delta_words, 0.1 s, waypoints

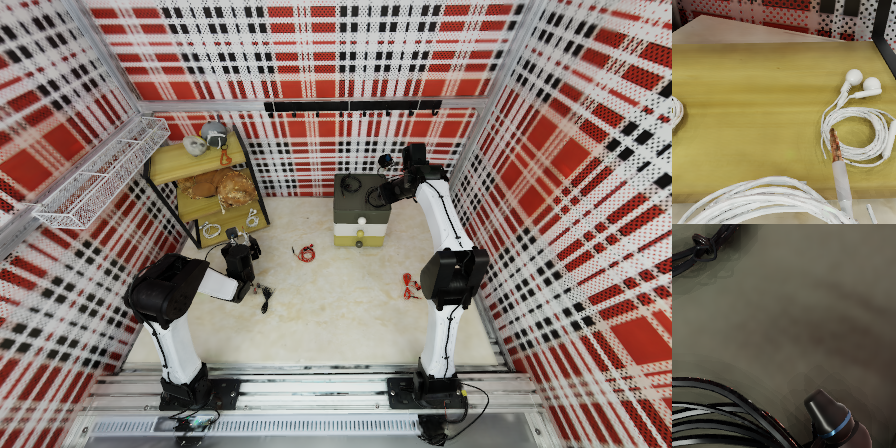R 159 554 587, -31 77 56, 88 1 48, 31. L -365 716 509, -38 23 90, 92 1 39, 66. Camera 794, -1 77 64, 100 1 0

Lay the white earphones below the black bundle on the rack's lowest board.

R left 4 down 9 away 8 ccw 1 tipright 1 close 31 L left 10 down 8 near 5 ccw 3 close 40
